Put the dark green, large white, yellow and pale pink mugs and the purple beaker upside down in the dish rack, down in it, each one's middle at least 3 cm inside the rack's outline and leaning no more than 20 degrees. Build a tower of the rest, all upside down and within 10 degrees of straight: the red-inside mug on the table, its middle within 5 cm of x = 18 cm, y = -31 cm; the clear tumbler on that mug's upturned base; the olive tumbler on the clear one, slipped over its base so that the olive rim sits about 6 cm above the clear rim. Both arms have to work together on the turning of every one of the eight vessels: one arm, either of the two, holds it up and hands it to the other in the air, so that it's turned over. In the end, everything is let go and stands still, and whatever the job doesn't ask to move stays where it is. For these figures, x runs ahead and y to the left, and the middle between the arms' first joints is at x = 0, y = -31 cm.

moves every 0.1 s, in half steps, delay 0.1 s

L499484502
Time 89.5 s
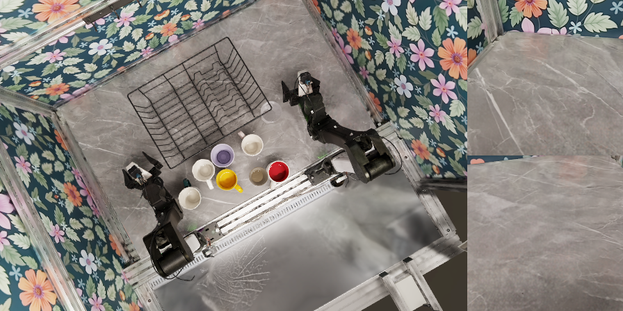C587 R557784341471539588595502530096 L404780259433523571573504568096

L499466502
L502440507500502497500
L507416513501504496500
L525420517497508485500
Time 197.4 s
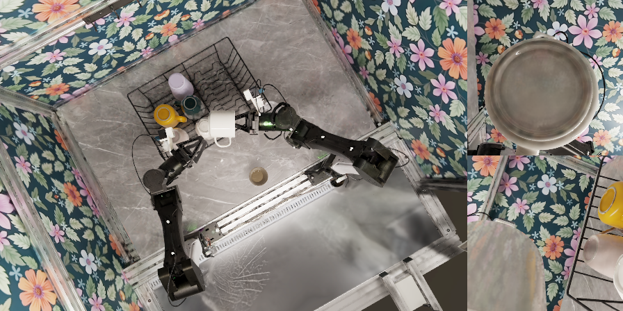C587 R493743291400505502505593537006 L475733275574502567499400504091

R499506502
R500508500
R500506500
R500506500
R500508503
R500506503
R500506500
R500506500
R500504500
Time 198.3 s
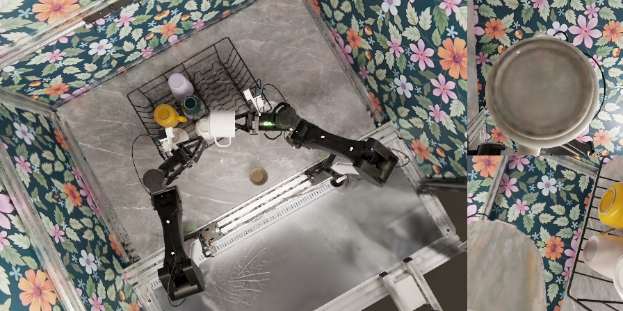C587 R493743291400505502505593536006 L475733275574502567499400504091

hold
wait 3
L505502509
L511504519
L521504532
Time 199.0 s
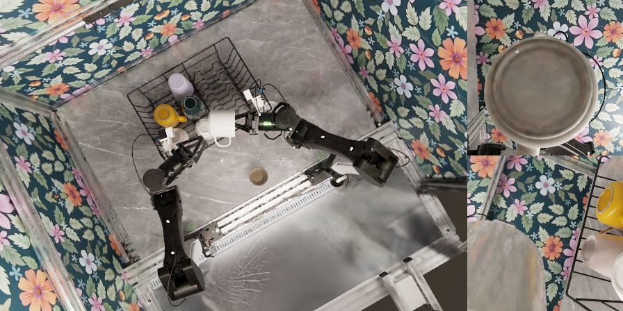C587 R493744292400506502506593535006 L475733275574502568499400505091

L530496539
L535484546508496503500
L534476550510494503500
L536476551510494503500
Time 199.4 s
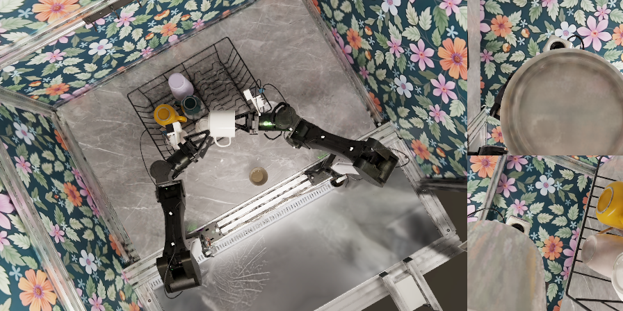C587 R493744292400506502506593535006 L480737280575504567498400508092

L536478551509494502500
L535482546509496502500
R499496494 L533484542507496501500
R499494494 L527484534507496501500
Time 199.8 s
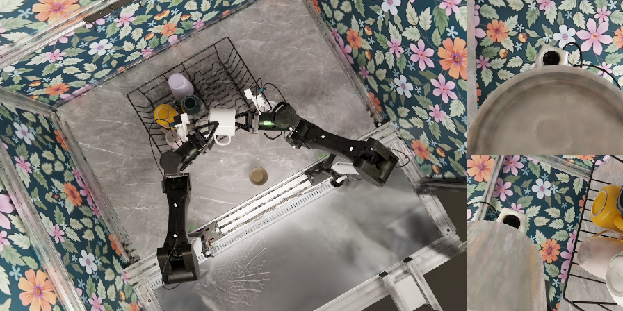C587 R494745293400507504508594535006 L486736287574504567499400506092

R499494494 L522484530506496499500
R499494494 L514484521506496499500
R498494496 L507484513
R500494497 L504484508
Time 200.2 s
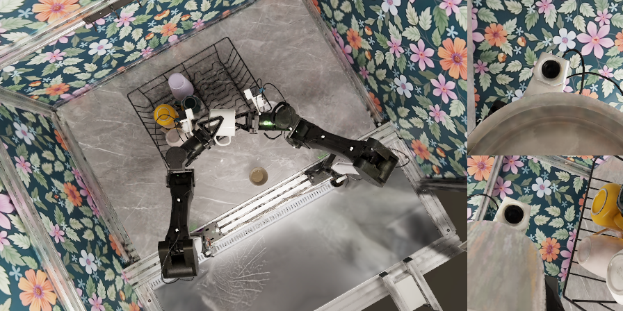C587 R494745292400507504508594534006 L489736290573503568499400506092

R500494497 L502484507
R500496497 L502486507504500501460
R500496497 L502486507504500501460
R500496497 L502494504500500500460
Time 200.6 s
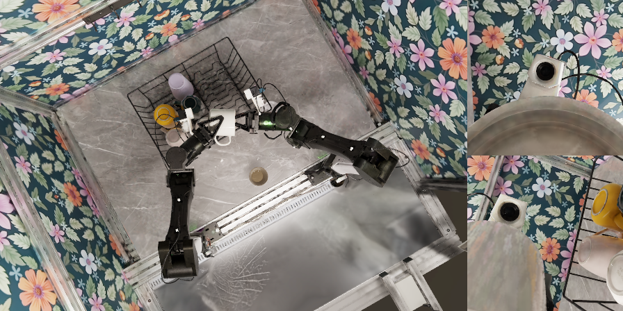C587 R494745293400507504508593535006 L489735291573502568500400504083

R500496497 L502496504500500500460
R500498497 L502496504500500500460
L502498504
R498498496
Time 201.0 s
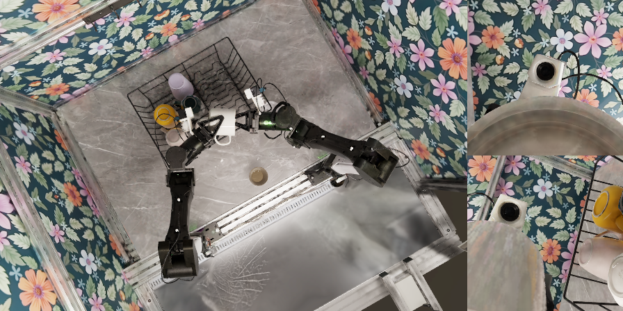C587 R494744293400506504507593535006 L489734291573502568500400503083

R499500494500498500537
R499500494500496500537
R498506496500498497526
R500520503495500491500 L501488496
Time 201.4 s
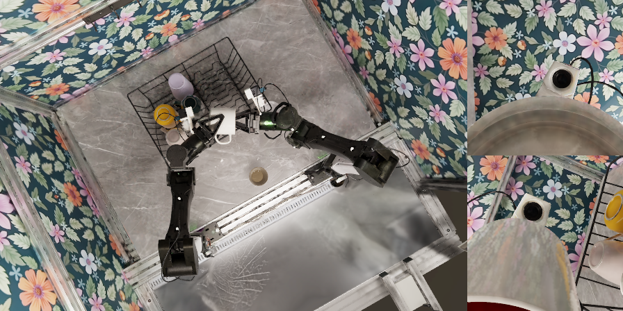C587 R494741292400502503503593537042 L490736292573504569500400506083

R500522503495500491500 L501488496
R500520503496500492500 L501488496
R499520502496500492500 L501488496
R500520503496500492500 L501488496
R500518503496500492500 L501488496
R517516504498502493500 L490488497
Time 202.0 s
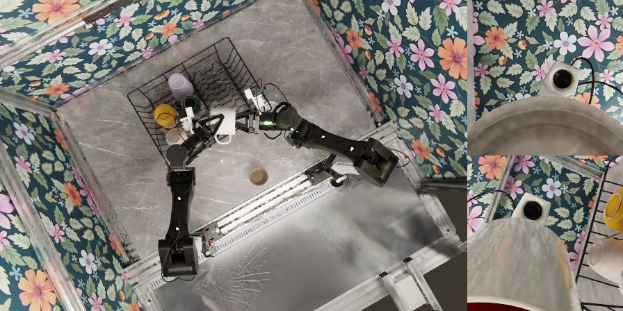C587 R493742292400503502503593537042 L490736292572504569499400506083

R537516504497502495500 L480486497
R562516509495504493500 L475490496508500506490
R582518512496506492500 L471494498511498512490
R579528520490512484500 L476502498515496522490
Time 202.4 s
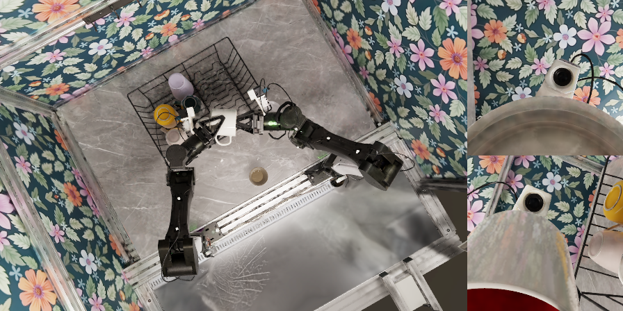C587 R498741291400504500504593537043 L490736291575504566500400506083

R568538521485514478500 L485508496518496532490
R548562526475520464500 L506508489523498542490
R537588534466524450500 L521500483530502549490
R534592537461528443500 L529494477534506553490
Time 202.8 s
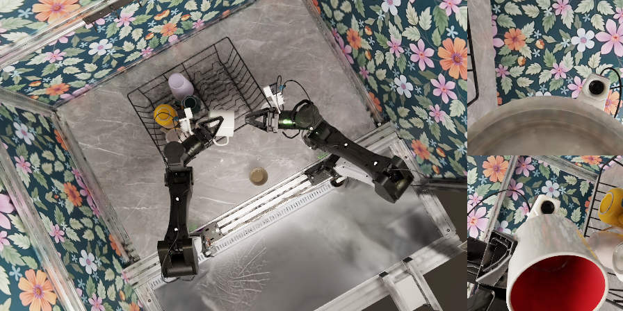C587 R508738292400507504508593535043 L488741291573512568513401504083

R540584540463532440500 L534492473538508556490
R553580532466534440500 L530498472535510556490
R565586524466534437500 L525504472533512555490
R577588515467534435500 L521506471532514556490
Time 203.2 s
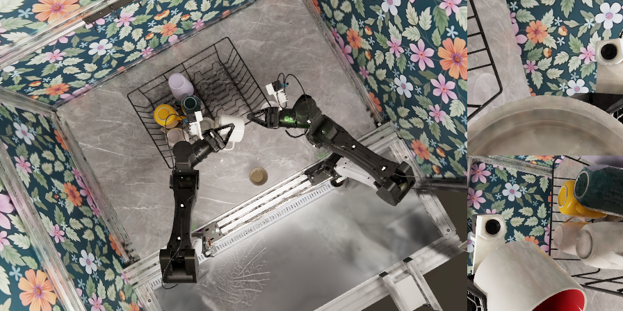C587 R512741295405528511530593521043 L495744287572522565536407492083

R588588509467532433500 L521506468533516555490
R599584497468532431500 L520504465533518555490
R610578488468530431500 L520502462532520553490
R615578481469528429500 L518502461531522551490
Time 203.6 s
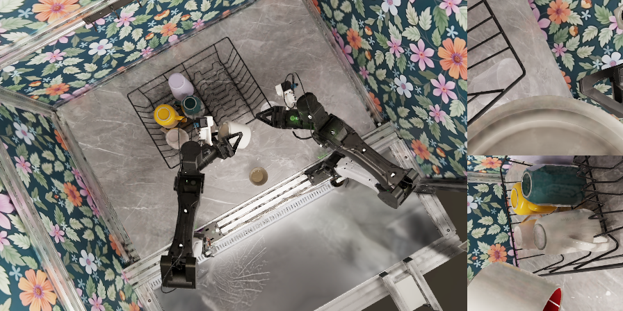C587 R521745295416551516553585506043 L499748282571535562557420480083

R617576481471528428500 L514500460531524551490
R606580490472526426500 L514502457530526549490
R595582499470524425500 L512502456530528549490
R577588515471522424500 L511502455529532546490
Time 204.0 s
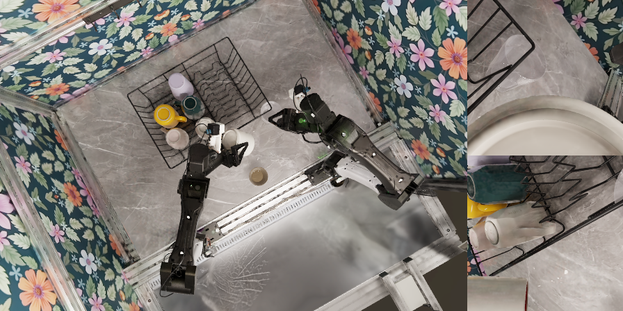C587 R533747293432571517571570492043 L503752275568546557571438465083

R567592528471520424500 L509502453529532546490
R561588533473518425500 L507504452528534545490
R559582535475516426500 L509506451526536544490
R560574530478512429500 L506518461525538543490
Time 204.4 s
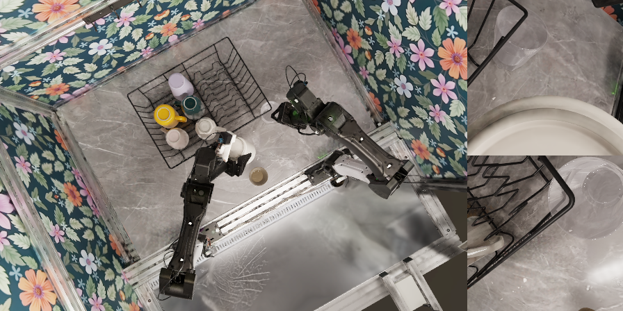C587 R536755297456589511587546480043 L505755268565556551575458449083

R563568527479510430500 L501532470524538540490
R563560517482508439500 L500552484523538539490
R562550511484508446500 L498572496521536535490
R560542502486506456500 L500578500513532528490
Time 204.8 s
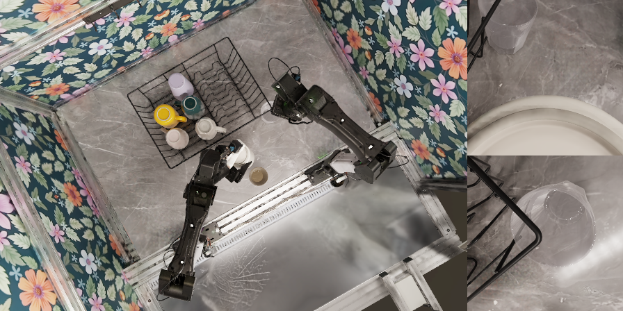C587 R538761303476597504594524476043 L505760264562564546571479433083

R555534498490506464500 L498586499508528525490
R551530494491506470500 L497574500511524519490
R548528495491506473500 L499562502512522514490
R545528495493506474500 L500552503511520512490
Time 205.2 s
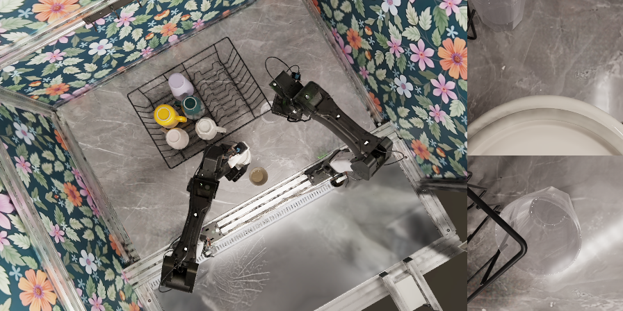C587 R539762304482598503595518475043 L505772264558571540565489425083

R542528495493506474500 L502542504509518507490
R535524495493504477500 L502536501508516506490
R528518494495502483500 L501532498506514505490
R518510494496502492500 L501532496505512504490
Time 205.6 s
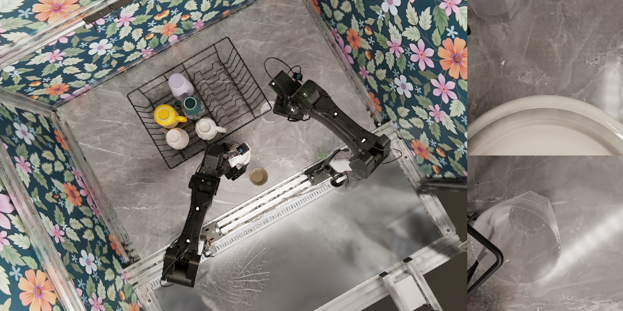C587 R543765304490600502596510474043 L505777265557572539560495420083

R511506496 L501532493503510502490
R505504494 L501534493502510504490
R501502496 L501534493500510503490
L501528493502508501490
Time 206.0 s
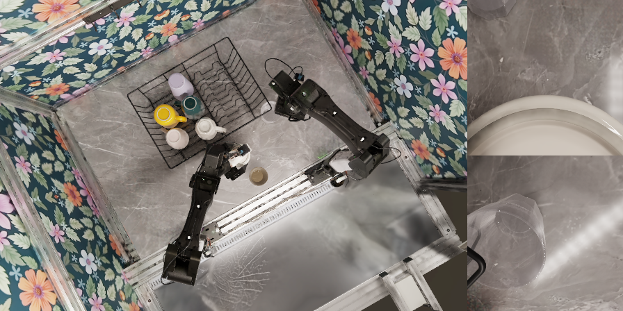C587 R545766303494600500596506473043 L504780265557573538557498418083

L501522493500506500490
L502518491
L501514493
L502514491
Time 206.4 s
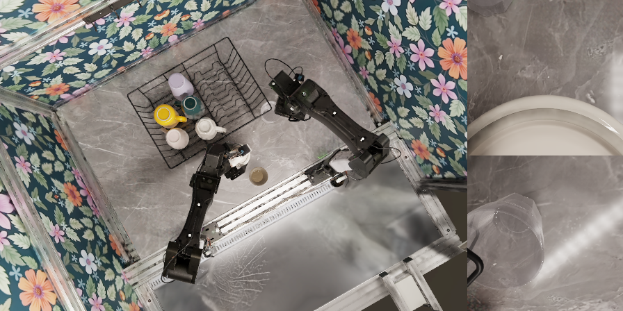C587 R545766303494600500596506473043 L504782266556573538557499418083

L502514491
L502514491
L502508494
L502502497
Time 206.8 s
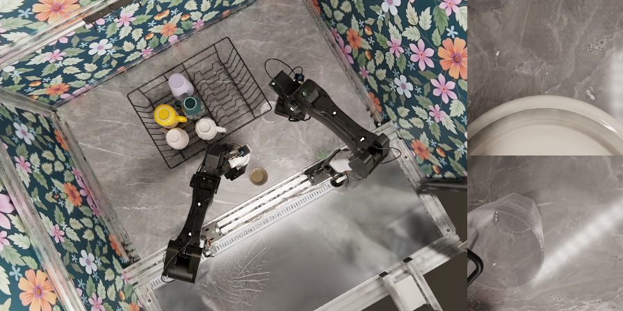C587 R545766303494600500596506473043 L504783265556574537556499417083

L504498498
L504496498
hold
hold
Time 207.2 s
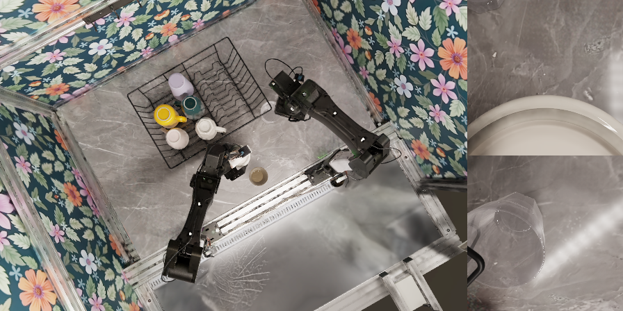C587 R545766303493600500596506473043 L505783265557573537555499416083

hold
hold
hold
R498516503 L497514500
R497532508 L497526500
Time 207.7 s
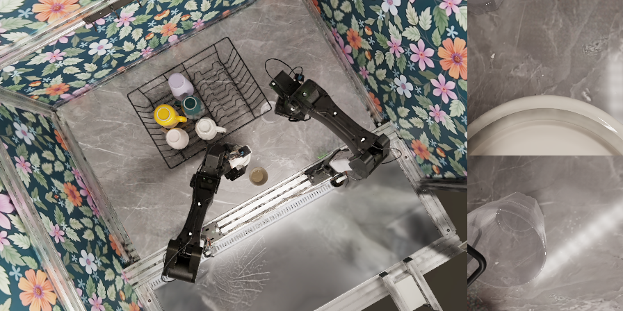C587 R544766303493600500596507473043 L505783265558573536555499416083

R494554511 L497542500
R492568514 L497552500
R489578517 L498548503
R488584518 L499540507
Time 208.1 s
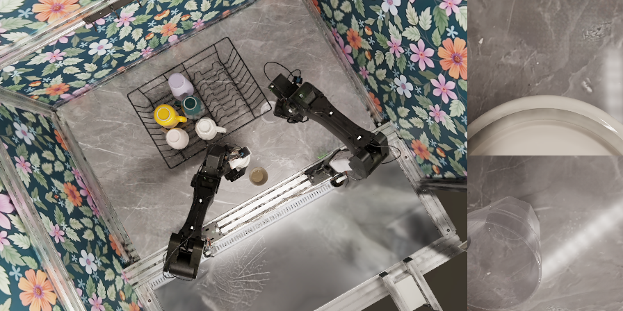C587 R545774303494600499596506473043 L504791263557574534555496416083

R488578518 L500526513507500498490
R489572517 L500518513507500498490
R490558515 L496516505
R492548514 L493516499
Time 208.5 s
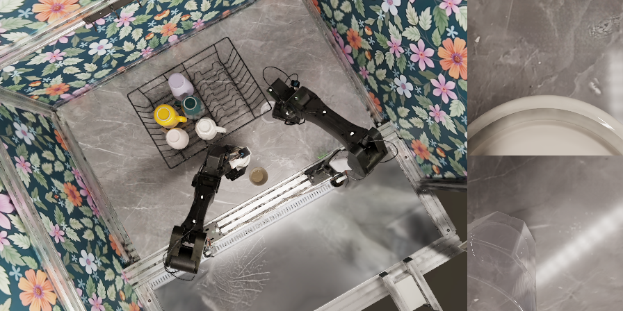C587 R545785303493600500596506472043 L505794264559572536554499416083

R493532512 L492516497498498503514
R495522509 L492516497496498502511
R497514508 L492516497495498503510
R500514503 L489520491493498505500
